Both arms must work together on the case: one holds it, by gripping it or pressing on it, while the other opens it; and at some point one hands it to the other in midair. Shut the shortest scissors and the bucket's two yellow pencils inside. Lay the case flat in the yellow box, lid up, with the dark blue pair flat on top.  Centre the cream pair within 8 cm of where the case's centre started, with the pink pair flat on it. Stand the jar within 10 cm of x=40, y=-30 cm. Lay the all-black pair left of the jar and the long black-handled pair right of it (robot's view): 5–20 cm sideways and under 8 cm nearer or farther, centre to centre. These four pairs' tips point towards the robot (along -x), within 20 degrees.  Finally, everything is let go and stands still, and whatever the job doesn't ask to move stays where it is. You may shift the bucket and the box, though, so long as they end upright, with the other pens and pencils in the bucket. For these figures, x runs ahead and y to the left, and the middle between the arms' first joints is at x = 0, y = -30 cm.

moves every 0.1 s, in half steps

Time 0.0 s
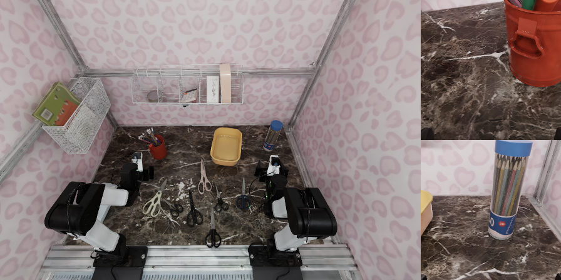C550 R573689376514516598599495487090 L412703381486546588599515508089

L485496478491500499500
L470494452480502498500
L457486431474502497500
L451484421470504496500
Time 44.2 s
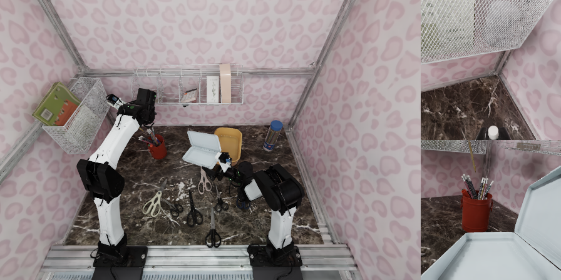C550 R499681374417499555555491583086 L403641409424542549541473587005

L501496503
L500488500
L498492499
L499496497
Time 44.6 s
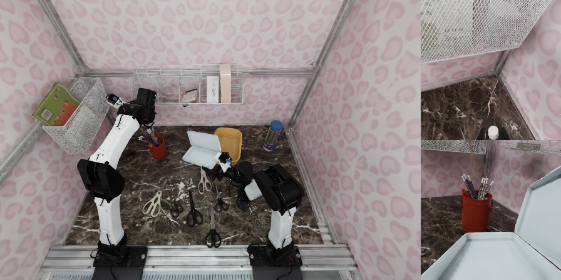C550 R499681374417499555555491583086 L403641409424542550541472587005

L499496497
L499496497
L499496497
L498496499
L498496499
L498496499
L499496497
L499496497
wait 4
R501490491500498500490 L502488492511502497500
R499480481500494500490 L504476486520504493500
R500470472500492500490 L508458479535508488500
R501458466500490500490 L512438479547510483500
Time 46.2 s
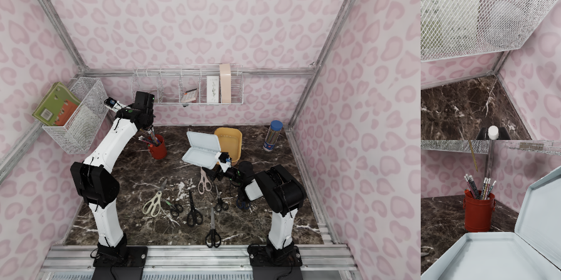C550 R499679373416499554553491584086 L402640405425540553541465584005

R494452458501486503490 L516432479552514477500
R483456453499482502490 L522434482554516474500
R476464449495478501490 L525446480548520468500
R469466445492476502490 L529454478543522465500
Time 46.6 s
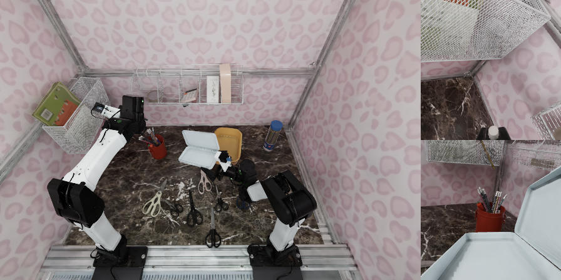C550 R496671367412497547547489588086 L403631398433534566540442571005

R458472453494478503490 L532464472535526460500
R448480463495478504490 L535470467528530456500
R440484472495480504490 L538484462516532452500
R436482479497482505490 L537496459509534452500
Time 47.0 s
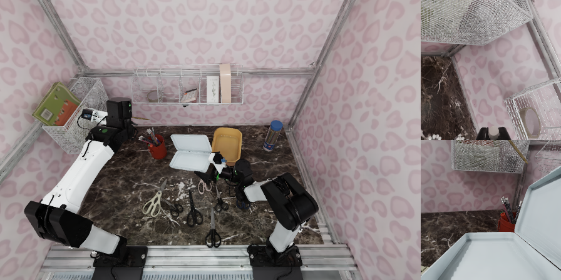C550 R489668362407496537537490592086 L406626392446535577534426558005

R435494488496484507490 L536514454497536452500
R437506494496484507490 L539530453489540455500
R437510501496484507490 L541536452484542456500
R438502499501484510490 L543540453481544457500
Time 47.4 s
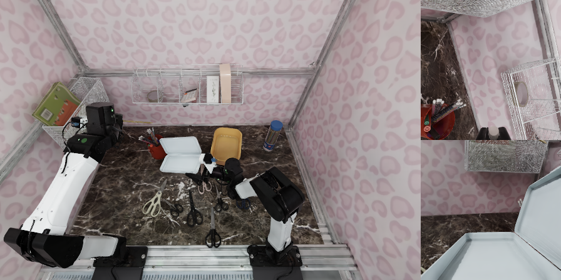C550 R478671361404495528528494596086 L408625382469545584524418553005

R439496502504484514490 L546544453481544457500
R440496504505484515490 L549546452479546456500
R442502508505484515490 L552548449478546457500
R445502507505484515490 L552548449478546457500
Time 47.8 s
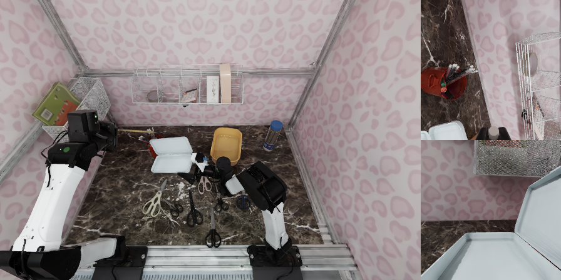C550 R468674364402491520521494598086 L410630373492556583516419556005

R451502504505486515490 L553552448477546456500
R459502504504486514490 L552554447475544455500
R463500504505488512490 L552558449472544456500
R465502505503490511490 L552560449469542457500
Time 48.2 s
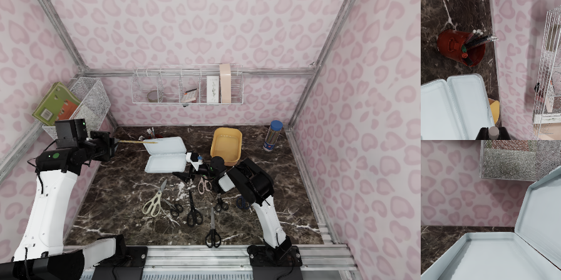C550 R462677366402486514515493599086 L412637366513563576508423563005

R477498500502492508490 L551564451466540459500
R485494494500494507490 L548568454462536462500
R493492492500496504490 L545576459457532466500
R495490493 L540584463452530468500
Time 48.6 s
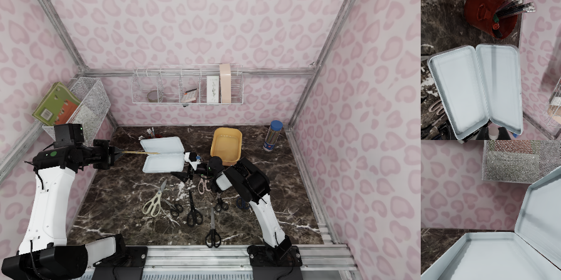C550 R459677366402484512513492599086 L416647359534572560504435576005

R497492494 L534584464448526470500
R497494494 L532582465449522473500
R496494495 L530578464449520473500
R498496496 L528574463450518474500
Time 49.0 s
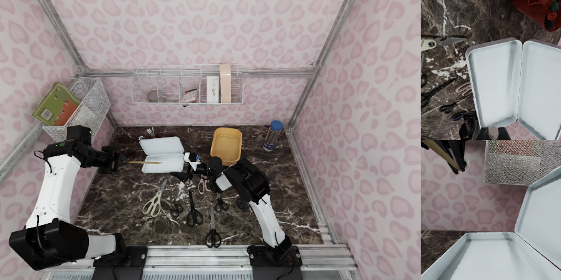C550 R459676366402483511512493599086 L418658355545580540504453588005

L530570476452516475500
L533564487458512476500
L537552496465512480500
L533534496476510482500
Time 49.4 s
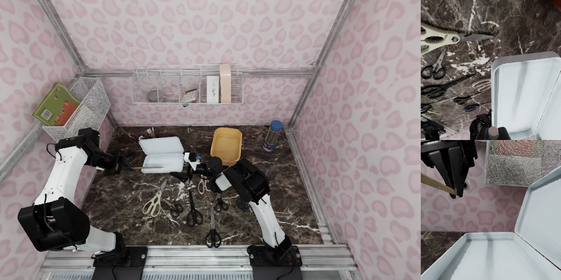C550 R459676365402483511512493599086 L420669354552583521505472596005

L535522504486508485500
L532512509489504487500
L532512512491504488500
L529512514491502488500
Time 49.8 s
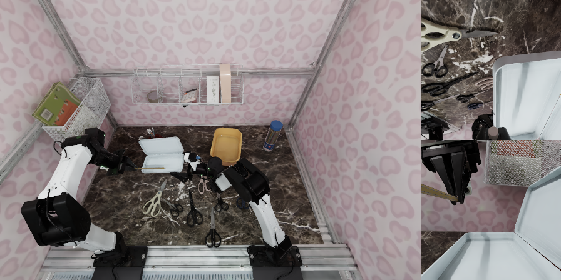C550 R459676365402483511512493599086 L422670355553583518507475596005

L525512517491502488500
L525510517493502489500
L527508518493502489500
L526504515494502490500
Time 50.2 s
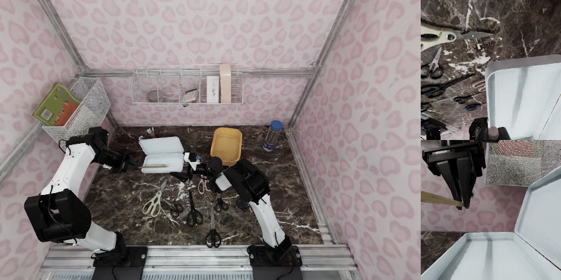C550 R459676365402483511512493599086 L424672357553583518507475597005

L522502510494502490500
L518500508494502490500
L516500505493502489500
L516500505493502489500
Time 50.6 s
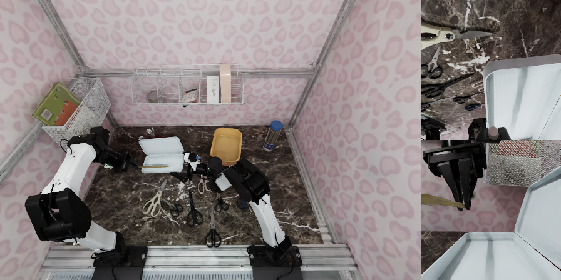C550 R459676365402483511512493599086 L424672358554583517507475597005

L516498505494502490500
L515498502495502493500
L513496498497500494500
L506496497
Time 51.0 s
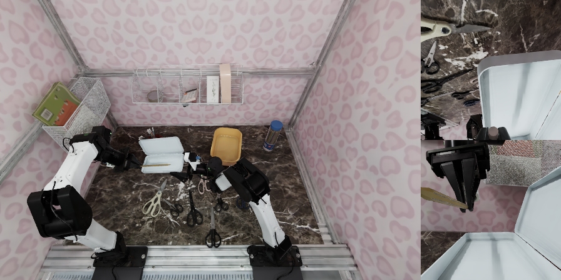C550 R459676365402483511512493599086 L426672359556581516507476597005

hold
hold
hold
hold
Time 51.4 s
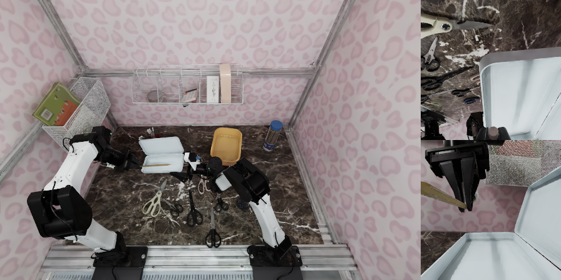C550 R459676365402483511512493599086 L426672358557580516506477597005

hold
L504512505
L510520510
L513534517
L518544517
L514544515
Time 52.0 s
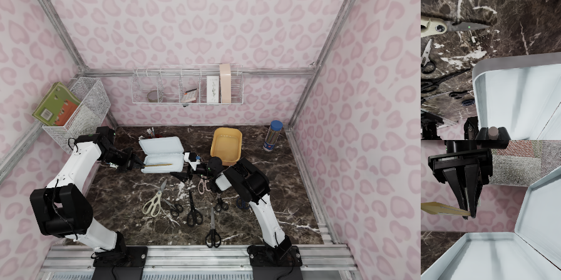C550 R459676365402483511512493599086 L428675360558580515506477597005

L511538513
L507532511
L507532508
L508532507
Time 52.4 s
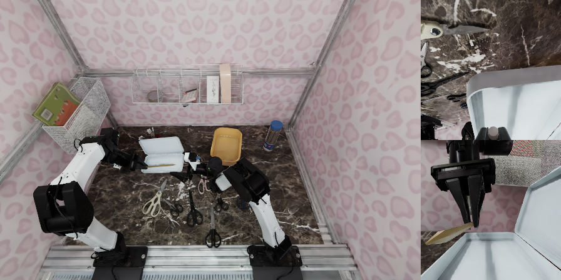C550 R459676365402482511512493599086 L430678362558580516506477597005

L506532506
L506532506
L504530505
L503526502
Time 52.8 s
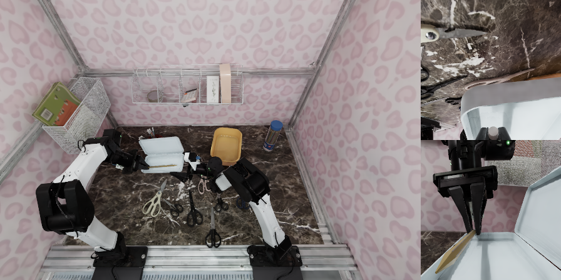C550 R459676365402482511512493599086 L431681363558580516505477597005

L503520499
L501518498
L500516496
L500516496496502502514
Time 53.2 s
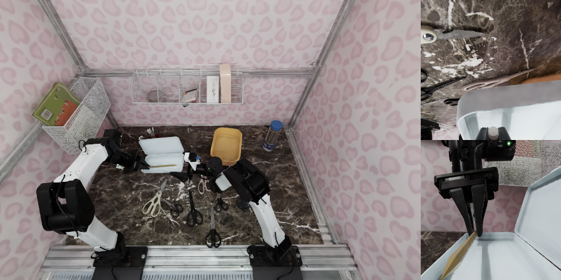C550 R459676365402482511512493599086 L431681363558580516505477597005

L500516496496502502511
L500514496498500503506
L499510495
L497504498
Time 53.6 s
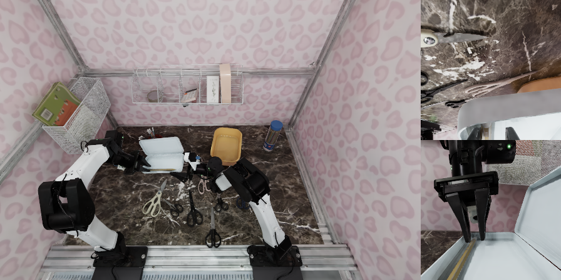C550 R459676365402483511512493599086 L431683363558580515506477597016

hold
L498498499
L498496499
L499496497
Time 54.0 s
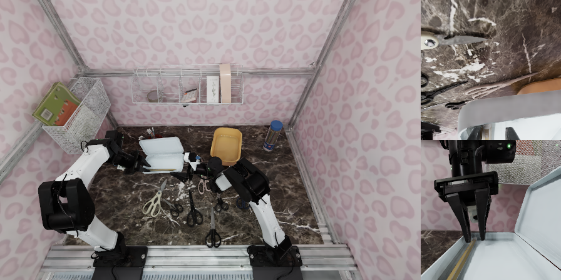C550 R459677365402483511512493599086 L431684363557581515506477597016

L499496497
L499496497
L499496497
L501496498
L501496498
L501496498
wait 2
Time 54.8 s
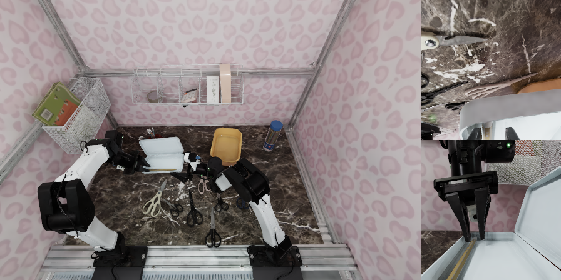C550 R459676365402483511512493599086 L431683363556581516506477597016

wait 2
R512502495501504498490 L493474492
R525504493500508496490 L485448482
R534504489501512491490 L481432480
R537490489502512492490 L478422485
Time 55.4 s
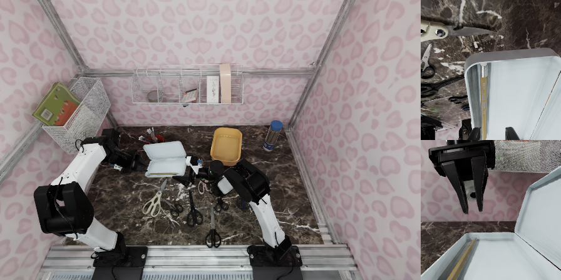C550 R461682364402488514514496599086 L430679361556581514505479598016

R546472488507516492490 L477430487
R554468487507520492490 L479440484
R557478485506522490490 L484450504512508507500
R556488486504522489490 L488454525526514515500
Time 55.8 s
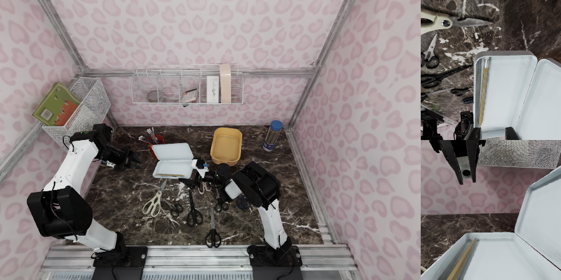C550 R471681360403493524524495597086 L427669359555582516506477597016

R552492491504520489490 L490462545537518524500
R546494492503518490490 L489470559543520529500
R542492492504518493490 L491478568547520534500
R540490491504516493490 L487480578551520536500
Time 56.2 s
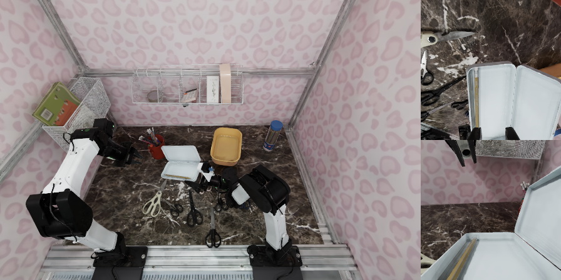C550 R477683358405498532532493594086 L427667363549585522516467593016

R526486494505510496490 L484480583551520539500
R514482499505506499490 L483480585553520540500
R503482502 L482482587552520542500
R503484499 L481482588552518542500
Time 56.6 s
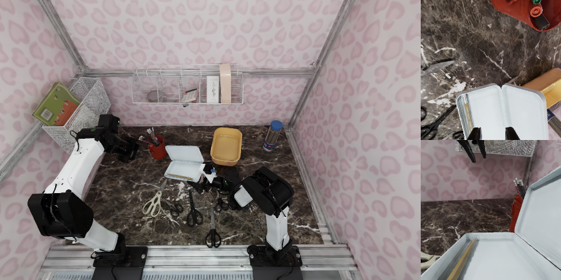C550 R481683358407499537537492593086 L427666371537586534531454583016

R502484497 L482486587549518542500
R500484496 L482488587548518544500
R500486496 L484488588547518546500
R500490496 L483490589547518546500
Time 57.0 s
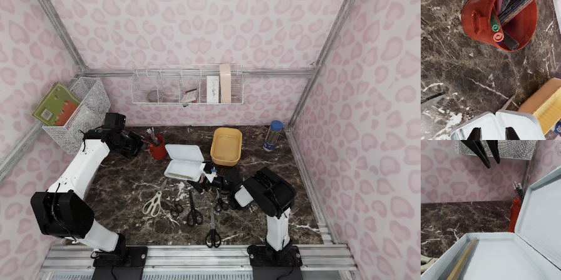C550 R481681358407498537537491592086 L426666380525585546548447570016

R499498497 L482492591546518548500
L481494593545518549500
L483496594543518550500
L484502595543516550500
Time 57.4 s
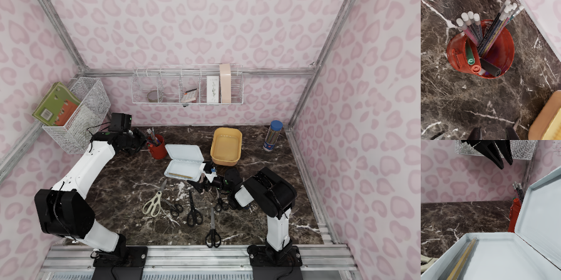C550 R481681358407499537537491592086 L425666388514579559564447556016

L484508595540514551500
L485510593539514552500
L485510593539514552500
L485510590541512553500
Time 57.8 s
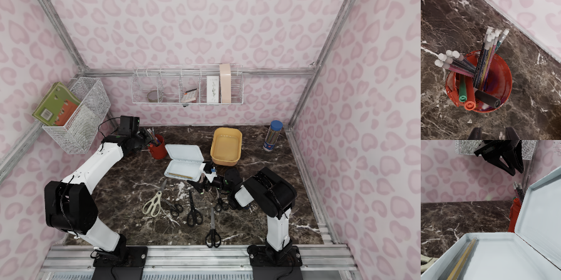C550 R481681358407499537537491592086 L425670398501572570581458541016

L485518590539510552492
L486518589537508549492
L486510580533506540500
L488506569526504527500
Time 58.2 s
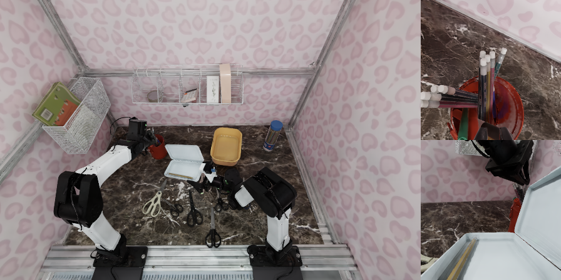C550 R481681358407499537537491592086 L424677406492564577590471533008

L488502560522502517500
L490504554518500513500
L491508548516500509500
L490506541514500508500
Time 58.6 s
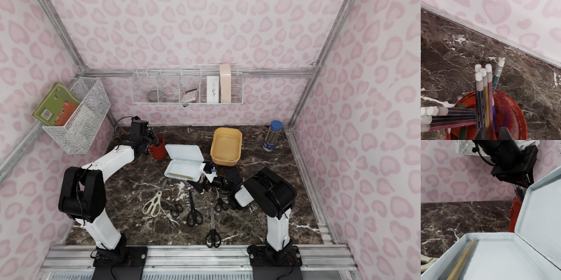C550 R481681358407499537537491592086 L424679410491560579591474531008

L490504538512500507500
L490504538512500507500
L491510539510500506500
L491512539510498506500
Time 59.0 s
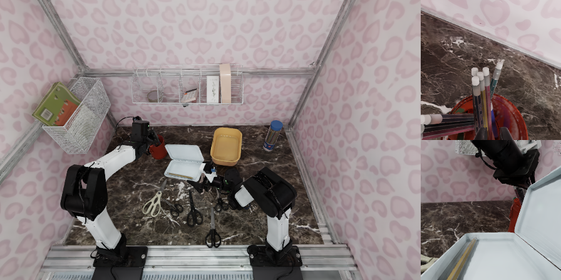C550 R481681358407499537537491592086 L424680411491560580592474530008

L491508536510498506500
L490498533511498504500
L491492532511498504500
L492490530511498504500
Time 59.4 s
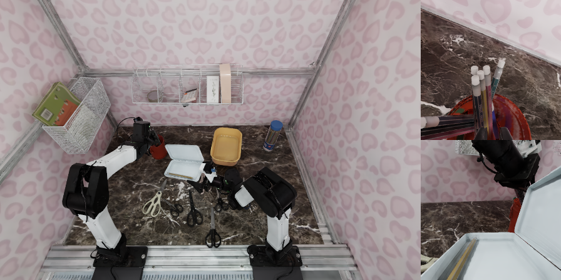C550 R481681358407499537537491592086 L424682412490560579592475530008

L492490530511498504500
L490490529511498504500
L491490527511500504500
L492484521511500502500
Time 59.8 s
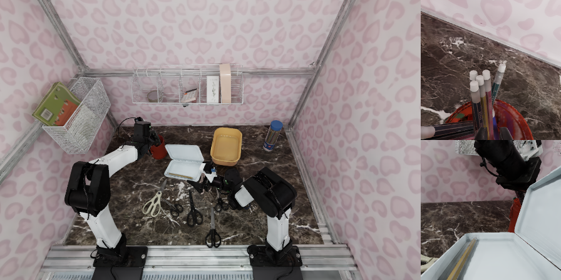C550 R481681358407499537537491592086 L424683414489558580592476530008

L494480515509500501500
L497484510506500501500
L500494504
hold
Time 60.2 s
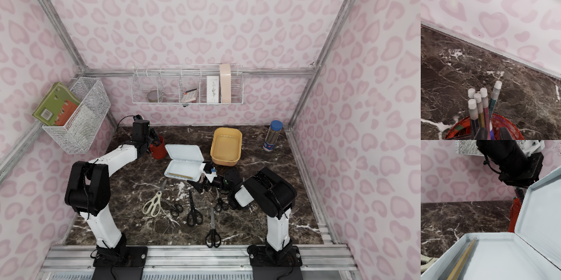C550 R481681358407499537537491592086 L423680416489555583592475529008

L502506497
L502506497
L502506497
L502506497
L502506497
L502506497
L502506497
L502506497
L499506497
L499506497
L499506497
L501504498
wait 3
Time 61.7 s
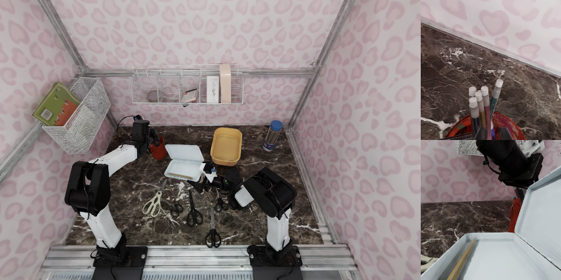C550 R481681358407499537537491592086 L423681416489556582592475529008

hold
L500502504
L498504511
L498506520
L498500527
L497490529
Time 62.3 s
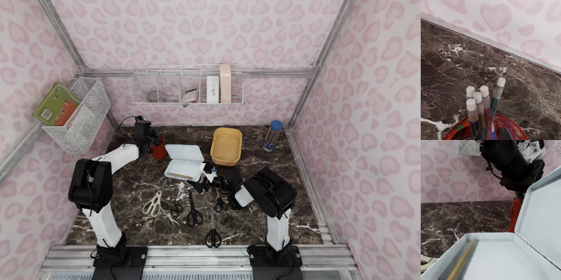C550 R481681358407499537537491592086 L423684418489557581593476530008

L494486527
L493484519
L495486513
L498488508
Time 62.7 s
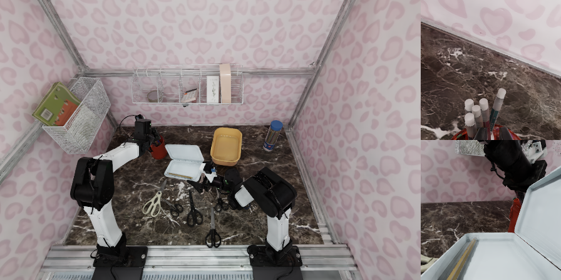C550 R481681358407499537537491592086 L422684420488557581592476530008

L500488507
L496488507
L491490504
L486494501
L485498498
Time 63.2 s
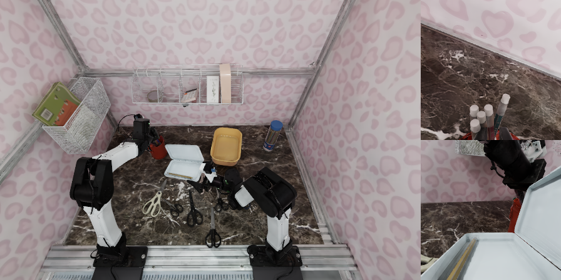C550 R481681358407499537537491592086 L421683420488556582592476530008

L490498497
L491498495
L492500493
L492500493
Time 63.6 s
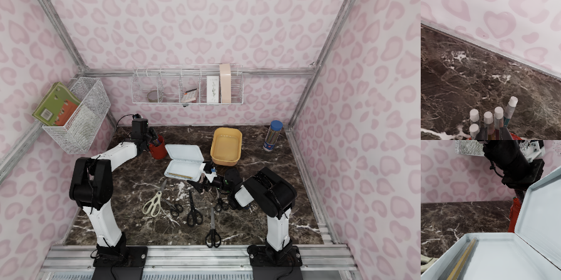C550 R481681358407499537537491592086 L419684420489557582592476530007

L494498494
L499496495
L499496495
L499496495
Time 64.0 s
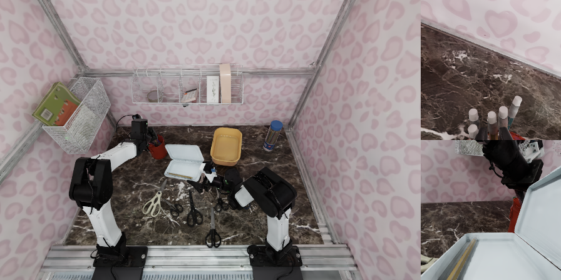C550 R481681358407499537537491592086 L419684420489557582592476530007

L499496495
L499494495
L498490496
L497486498
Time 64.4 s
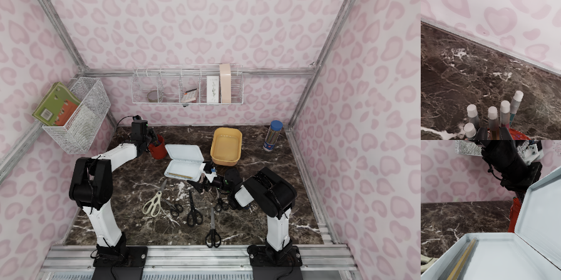C550 R481681358407499537537491592086 L419685420489557582593476529007

L497486498
L497486498
L498488499
L500490500
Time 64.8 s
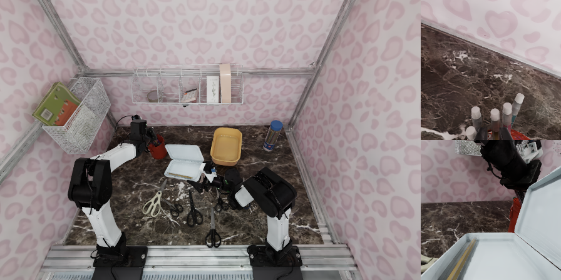C550 R481681358407499537537491592086 L418684420489556582592475529007

L503496499
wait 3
L501500503
L499500506
L499502509
L497502512
L497502512
L497502512
L495502513
L493504512
